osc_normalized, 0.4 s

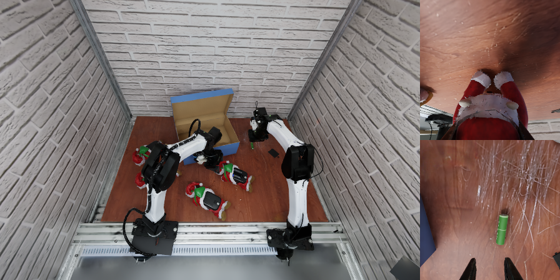R 504 -168 88, 26 7 -96, 19 -98 -2, 29. L 296 31 93, -12 -45 -88, 96 -28 1, 48. Camera -135 83 886, 61 1 -79, 7 -100 4

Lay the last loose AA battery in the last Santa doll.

[0.060, -0.023, -0.104, 0.007, 0.009, -0.079, 0.36, 0.000, 0.000, 0.000, 0.000, 0.000, 0.000, 0.07]
